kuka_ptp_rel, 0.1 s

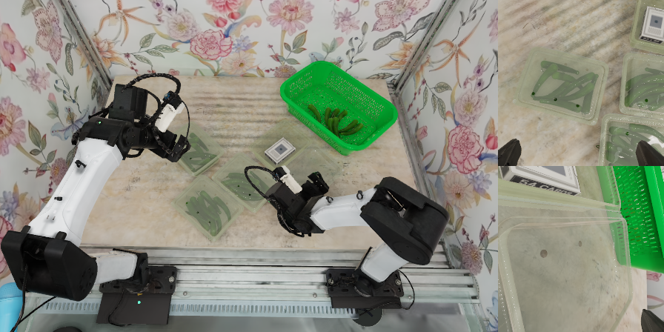R joints 52 93 31 1 56 -4, 282 -168 54, 82 -30 -48, 24 -60 77, 89. L joints -9 74 69 -51 15 19, 318 211 230, 51 -33 -80, -55 -84 -1, 90. Camera -148 13 885, 51 0 -86, 1 -100 1

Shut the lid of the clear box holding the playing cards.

R: PTP_REL {A1 0.06, A2 -1.98, A3 -0.25, A4 -2.05, A5 -0.19, A6 0.39}
R: GRIP(89.9)
L: GRIP(89.9)
